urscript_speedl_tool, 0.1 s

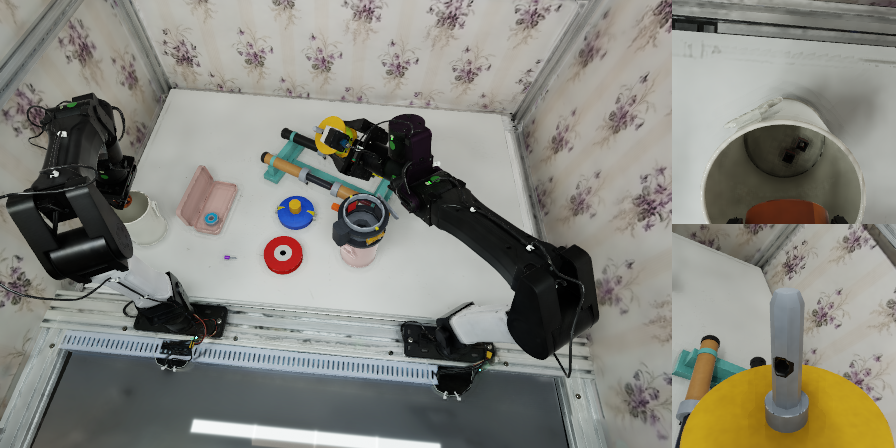R 19 557 520, -69 26 68, 40 -65 65, 60. L -472 686 456, -25 97 0, -1 0 100, 38. Camera 839, 2 87 50, 100 -2 0

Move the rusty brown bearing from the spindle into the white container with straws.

speedl(in_tool([0.000, 0.000, 0.000, 0.00, 0.00, 0.00]), a=5) # right
rq_move(107) # right
speedl(in_tool([0.000, 0.000, 0.000, 0.02, -0.01, 0.02]), a=5) # left
rq_move(99) # left
